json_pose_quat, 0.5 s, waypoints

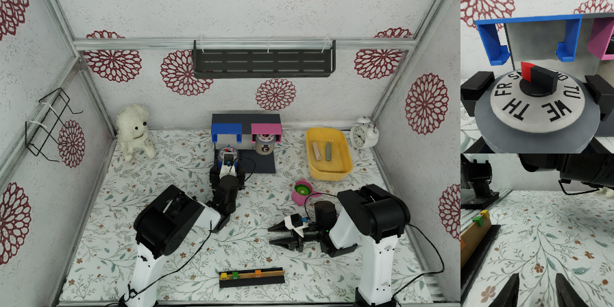R 238 -82 41, -1 99 -15, 100 1 -1, 41. L 470 62 118, 99 -3 -15, -4 -100 -5, 68. Camera -124 62 897, 64 -1 -77, -2 -100 0
{"right": {"position": [0.238, -0.082, 0.041], "rotation": [0.465, -0.536, -0.538, -0.455], "gripper": 0.041}, "left": {"position": [0.470, 0.062, 0.118], "rotation": [0.007, -0.756, 0.033, -0.654], "gripper": 0.068}}

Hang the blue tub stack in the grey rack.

{"right": {"position": [0.238, -0.082, 0.042], "rotation": [0.463, -0.533, -0.541, -0.458], "gripper": 0.042}, "left": {"position": [0.472, 0.062, 0.134], "rotation": [-0.005, -0.742, 0.019, -0.670], "gripper": 0.027}}
